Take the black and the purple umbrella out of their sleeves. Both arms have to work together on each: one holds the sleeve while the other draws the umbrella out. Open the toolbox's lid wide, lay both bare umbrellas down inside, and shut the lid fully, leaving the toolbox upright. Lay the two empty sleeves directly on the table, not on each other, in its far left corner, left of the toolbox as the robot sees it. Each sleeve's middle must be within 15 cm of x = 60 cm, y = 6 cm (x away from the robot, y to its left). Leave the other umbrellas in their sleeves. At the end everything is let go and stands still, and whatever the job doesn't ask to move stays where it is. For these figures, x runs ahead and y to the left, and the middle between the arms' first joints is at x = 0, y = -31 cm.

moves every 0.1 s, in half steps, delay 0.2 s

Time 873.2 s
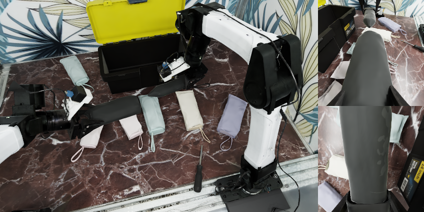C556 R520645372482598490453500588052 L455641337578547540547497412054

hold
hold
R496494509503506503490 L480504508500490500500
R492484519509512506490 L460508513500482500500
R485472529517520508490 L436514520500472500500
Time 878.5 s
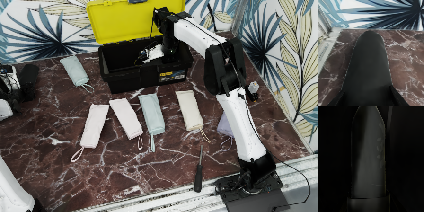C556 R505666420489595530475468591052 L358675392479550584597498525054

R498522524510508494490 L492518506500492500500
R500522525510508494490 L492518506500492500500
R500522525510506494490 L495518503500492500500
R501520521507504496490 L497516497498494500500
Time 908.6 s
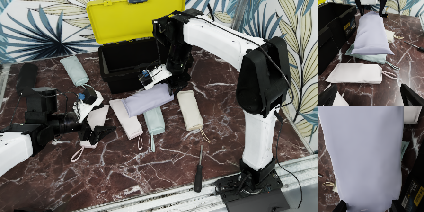C556 R505645362483598488453503588051 L460645338576548544551498414093

R473498502505502503490 L511496507
R472498504505500503490 L509496506
R472498504505500503490 L509496506
R474496506505500503490 L507496506
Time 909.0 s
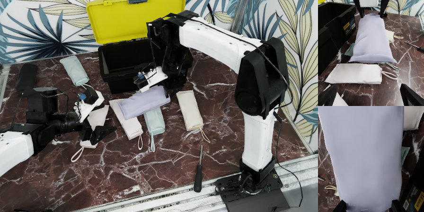C556 R503645360483598488453503588051 L461645338576548544551498414093

R479496510505500503490 L504494507
R483498512505500503490 L503492507
R486500515505500503490 L501494504
R487500513505500503490 L501498502
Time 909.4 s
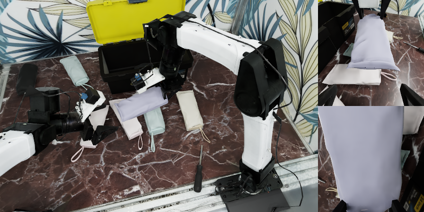C556 R501645359483598488453503588051 L462644339576548544551497414093

R487500513505500503490
R487500513505500503490
R487500513
R489500510
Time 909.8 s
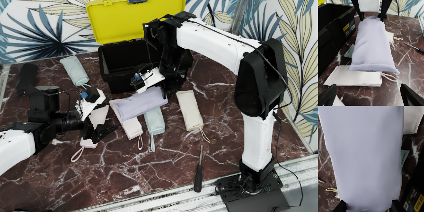C556 R501644360482598489454501589051 L462644339576548544551498414093

R492504506
R498508501
R500508500
R500508500
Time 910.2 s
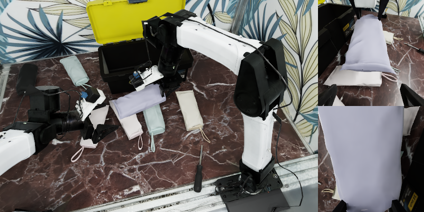C556 R500644361480598491454499589051 L462644339576548544551497414093

R500506500
hold
hold
hold
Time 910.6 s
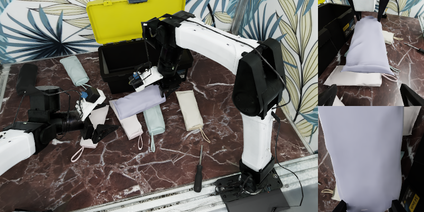C556 R500645361481598490454500589051 L462644339576548544551497414093

hold
L504500507
L509500514
L518500519
L524496522
L529494523
L533494526
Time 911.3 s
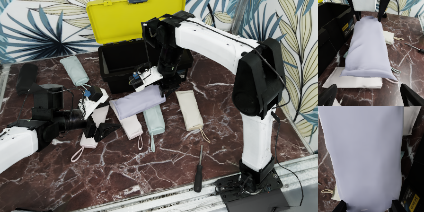C556 R500645361481598490454500589051 L465645341577548542550497413093

L533494526
L529496525
L521496523502494500500
L514494520502494499500
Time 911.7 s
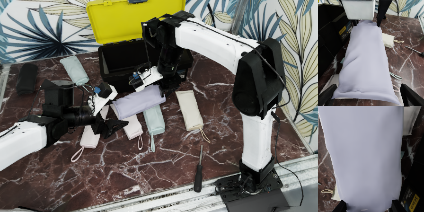C556 R500645361481598490454500589051 L471645344577548542549497413093

L511494515
L511496515
L513496515
L515496516
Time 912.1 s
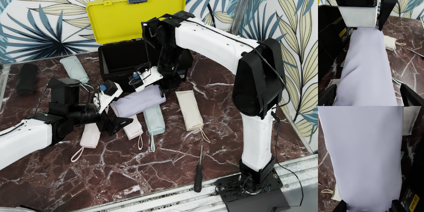C556 R500645361481598490454500589051 L473645346576548543550498414093

L513494513
L508494510
L504496507
L501496506
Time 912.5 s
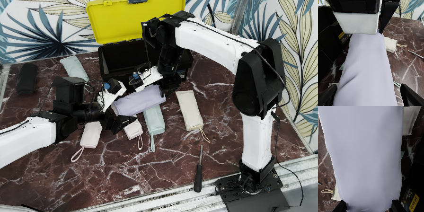C556 R500645361481598490454500589051 L475645347576548543550498414093

L501498504
L499498504
L499498504
L499498504
hold
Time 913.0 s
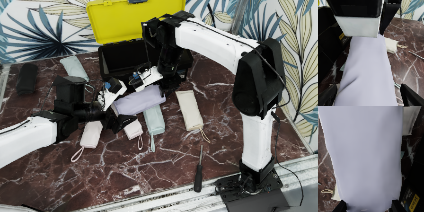C556 R500645361481598490454500589051 L475645348576548544551498414093

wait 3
L500500500500500502495
L500500500500500502495
L500500500500500500490
L501504496498500501490
L499504496498500501490
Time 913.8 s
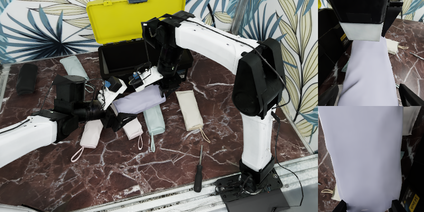C556 R500645361481598490454500589051 L475644348576547545551499414083

L499504496498500501490
L501504496498500500490
L501504496498500500490
L501504494498502500490
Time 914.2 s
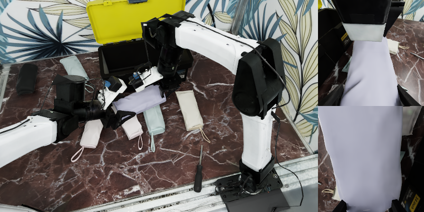C556 R500645361482598489453501588051 L475644349575548545552499415070

L501504494498502500490
L501504496498502500490
L501504496498502500490
L501504496498502500495
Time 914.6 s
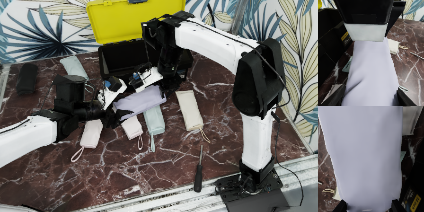C556 R500645361482598489453501588051 L475644349575548545552499415066

L501504496498502500495
L501502496498502500495
L501502496498502500505
L501502496
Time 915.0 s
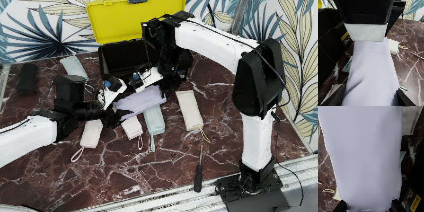C556 R500645360482598489453501588051 L475644348576548545552498414065

L501502496
L501502496
L501502496
L501502496
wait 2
R514500509 L484502488
R530500519 L468500480
R545502527 L454500469
R560502533 L443500462
R548502522 L460500468
R544502514 L468500468
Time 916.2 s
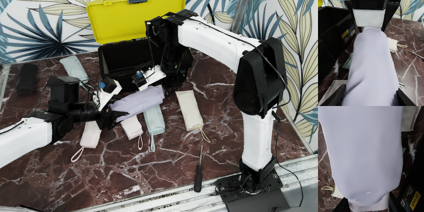C556 R504645364482598490453501588051 L469644346576547545552497415066

R539500509 L472498469
R541500510 L470498468
R537498509 L475498474
R532498503 L481496477
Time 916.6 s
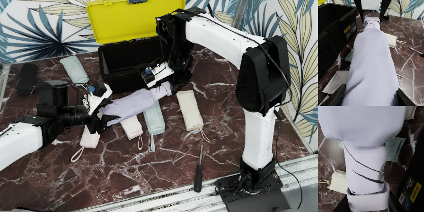C556 R509646368482598490453501588051 L464644343576548544553496415066

R529498501 L485498478
R527498500 L484496482
R528498494 L480492487508500502500
R527498492 L477490493510498502500
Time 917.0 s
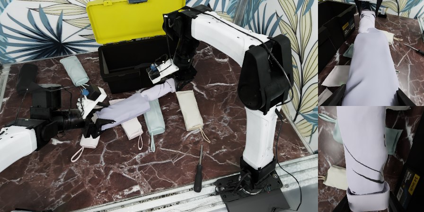C556 R512646371481598492454499589051 L462645339577548541550493414066

R527498490496496499490 L479488493510498502500
R524498487496496499490 L484490498509498504500
R518498484494496499490 L487490501509498504500
R515498481494496499490 L491492502509498504500
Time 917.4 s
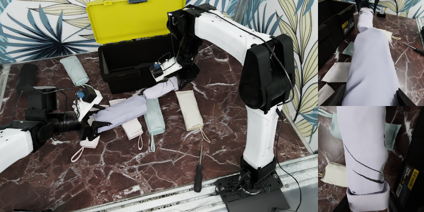C556 R515646373481598492455498589051 L460645338577548541550493414066

R513498480494496499490 L490490506512498503500
R513498480494496499490 L492488506512498503500
R513498480494498499490 L490488506512498503500
R513498480494498499490 L492490506512498503500
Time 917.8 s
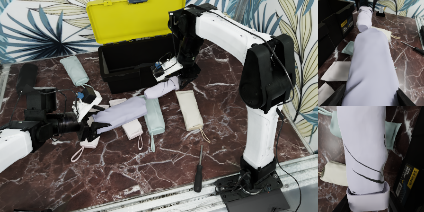C556 R515646373481598492454498589051 L459645337577548541550493414066

R510496482 L494494507508498502500
R505494487 L499496506506498501500
R502494492 L499498506
R499498496 L499498506
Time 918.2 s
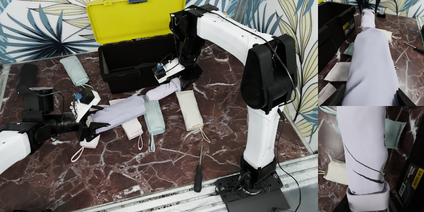C556 R516645371482598490453500588051 L459644337577547543550496414066

L497500503
hold
hold
hold
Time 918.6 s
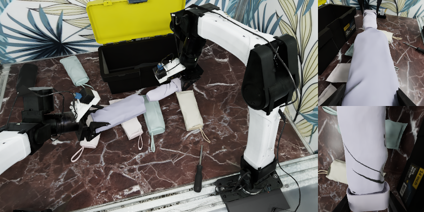C556 R516645370481598490453500588051 L459643338577547543550497414066

hold
hold
hold
R494494509505506503490 L483502504498494500500
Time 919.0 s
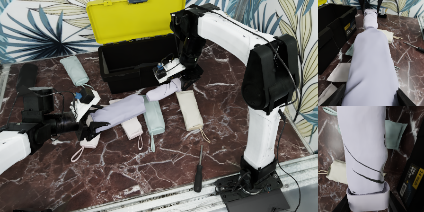C556 R516645370481598490453500588051 L458644338576547544551498414066

R488486516511512507490 L464506506498488500500
R482476525518518510490 L438510510498480500500
R476466533523522514490 L426514509498476500500
R475466535525522516490 L433512507500478500500
R472468541525522516490 L433510507500478500500
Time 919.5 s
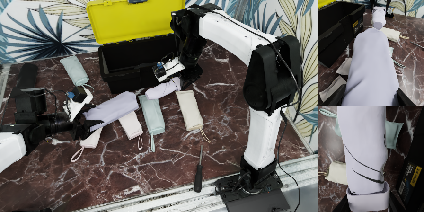C556 R516643372478597495458495591051 L449645340571548552561497421066

R471472545525522514490 L430510510502478500500
R466470549527522515490 L421510512502476500500
R460472567532520514490 L420514516502474500500
R457472580534518512490 L422516517500474498500
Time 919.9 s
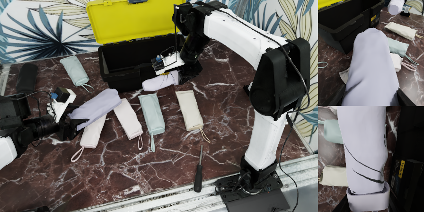C556 R513639375472596505468486593051 L436646342561548563573497431066

R459474587533518510490 L430520518500476498500
R455476603535514508490 L433524521499472498500
R448484617534512504490 L436526526499470498500
R448496615531508501490 L440526527499470498500
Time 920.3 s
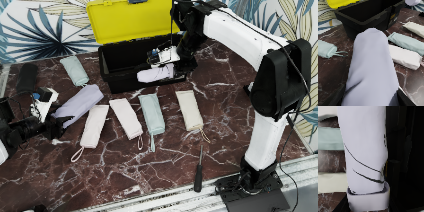C556 R509636382468593517474475593051 L423648344550548572582499443066

R452510616530504495490 L437526532499466498500
R457516615531500491490 L434528536499462498500
R462512602531498491490 L443524532499466498500
R464524600531490483490 L438528537499460498500
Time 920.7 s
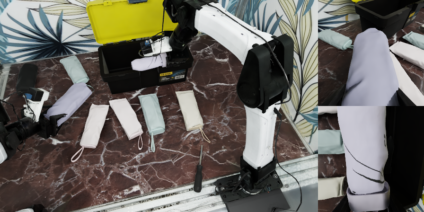C556 R503638397470592525475467591051 L413653349536548580591498459066

R469534597530484476490 L432530544500456498500
R471546596532484470490 L425536548500450498500
R479560588529488466490 L422538552500446500500
R486564577529502466490 L423534558502446500500
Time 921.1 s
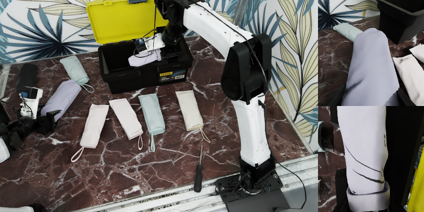C556 R499643408476592532465461585051 L403658354519550584598498479066

R487560575532512470490 L423532564504446501500
R489542563527516480490 L444518557506458501500
R490528561528522486490 L449508568510464502500
R490524561527528492490 L453508577511466505500
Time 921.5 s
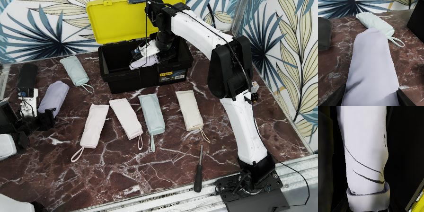C556 R498653412488593536459463583051 L395666359501553585600497500066

R488526561528532494490 L455518588509468504500
R485528554523530497490 L462524582506472501500
R487528546519528498490 L471518569506476501500
R489526538515524499490 L478512560506480501500
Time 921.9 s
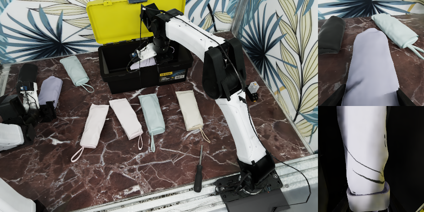C556 R498657416495591541466460585051 L389670369489552585599499514066

R492524535513522499490 L484512550506484501500
R492516533513520497490 L488514542504488501500
R491508531513516497490 L493512531504492499500
R492510527511514496490 L496514526504494499500
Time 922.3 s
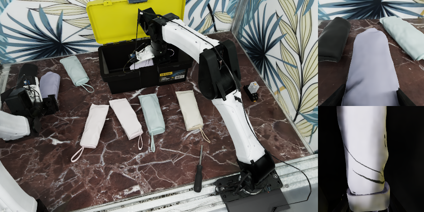C556 R498661418499591541472461588051 L386672376482551584598499521066

R493514523509514496490 L499514522
R495518523507514496490 L499518522
R495522523507516496490 L500518525
R497522522505516495490 L500518525
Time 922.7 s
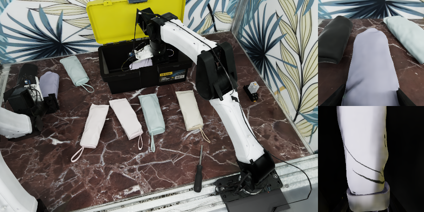C556 R497661418500592540476461589051 L385674378481550584597499523066

R497520520505514495490 L503516523
R498514518507512496490 L504510519
R500512516510508494490 L505508515
R498510518512508494490 L505508514
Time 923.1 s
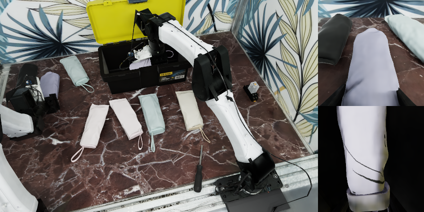C556 R497663419502593537479464591051 L384676379480550585597499523066

R497508522511506496490 L505508514
R497508522511506496490 L505508514
R495508519511506496490 L506508512
R494506517511504498490 L503506505
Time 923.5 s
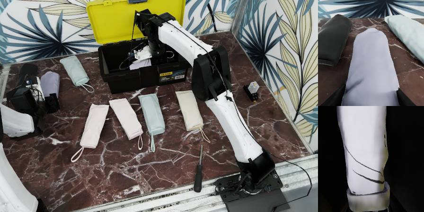C556 R497664419504592538480463591051 L385676381480549585597499523066

R494502515508502500490 L500506500
R497504512 L500506498
R503506505 L500504498
R503506503 L500504498
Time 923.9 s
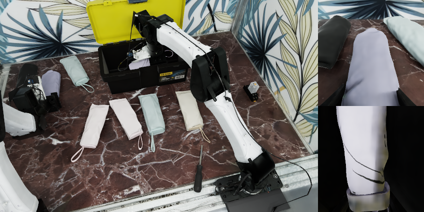C556 R496663421504591542481459589051 L385676381480548585597499523066

R503506503 L500504498
R502506500 L500504498
R502506499 L500504498
R502506499 L500504498
